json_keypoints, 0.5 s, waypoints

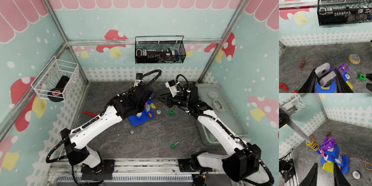R 327 -87 291, 48 79 -37, 70 -60 -39, 27. L 334 46 371, 92 -4 -38, -6 -100 -3, 31. Camera -115 47 883, 63 -1 -78, -1 -100 0
{"right": {"points": [269.2, -182.2, 336.2, 310.1, -72.7, 300.4, 343.0, -101.1, 282.2]}, "left": {"points": [223.4, 50.6, 417.0, 332.8, 20.4, 370.3, 335.6, 71.5, 372.0]}}

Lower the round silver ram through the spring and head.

{"right": {"points": [269.6, -182.3, 336.5, 310.1, -72.6, 300.7, 343.0, -101.0, 282.1]}, "left": {"points": [220.6, 57.3, 404.7, 331.1, 30.7, 361.5, 333.3, 69.2, 360.8]}}
